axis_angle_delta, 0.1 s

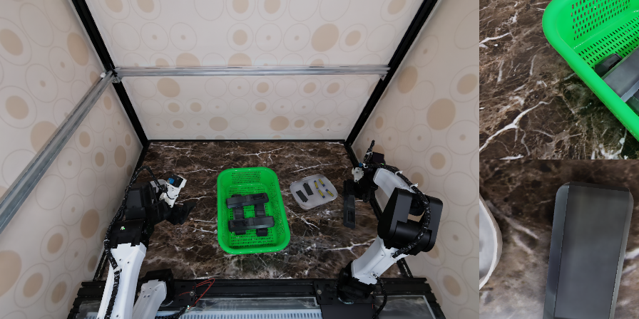R 347 -429 80, 23 -6 -97, -21 -98 1, 66. L 247 244 225, 69 -45 -57, -55 -83 -1, 74. Camera -129 65 881, 65 -1 -76, -1 -100 1

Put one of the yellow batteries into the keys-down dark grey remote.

right position: 1.2 3.8 1.6; rotation: -0.03 -0.11 0.99 14.0; gripper: 2.6
left position: 0.0 0.0 0.0; rotation: -0.22 -0.97 0.07 0.1; gripper: 7.4
